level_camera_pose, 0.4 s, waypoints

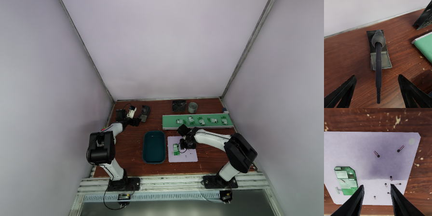R 153 864 335, -2 100 9, 100 2 3, 51. L -249 798 559, 31 65 70, 91 0 -41, 86. Camera 898, -3 77 64, 100 3 0
R538716334498600509600502503051 L438699390531565570591500459086

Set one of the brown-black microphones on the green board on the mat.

R541716333496600506600504504051
